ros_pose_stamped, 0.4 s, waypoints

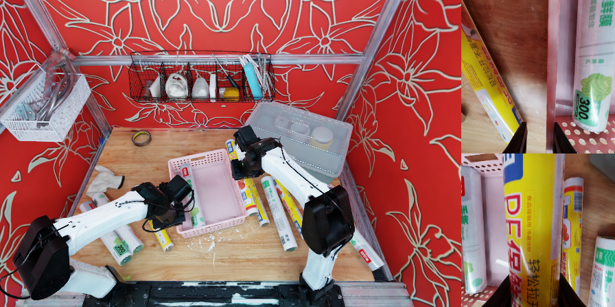R 367 -87 156, 31 25 -92, 27 -95 -17, 39. L 217 146 83, 20 1 -98, 25 -97 4, 27. Camera -138 -59 874, 64 1 -77, 0 -100 -1
right_pose: {position: {x: 0.3668, y: -0.0873, z: 0.1562}, orientation: {x: -0.971, y: -0.120, z: -0.175, w: 0.108}}
right_gripper: {position: 0.0388}
left_pose: {position: {x: 0.2170, y: 0.1464, z: 0.0827}, orientation: {x: 0.987, y: 0.128, z: 0.100, w: 0.008}}
left_gripper: {position: 0.0274}

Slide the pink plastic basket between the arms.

right_pose: {position: {x: 0.3669, y: -0.0873, z: 0.1561}, orientation: {x: -0.971, y: -0.120, z: -0.174, w: 0.108}}
right_gripper: {position: 0.0245}
left_pose: {position: {x: 0.2479, y: 0.2092, z: 0.1606}, orientation: {x: 0.967, y: 0.228, z: 0.115, w: -0.021}}
left_gripper: {position: 0.0530}
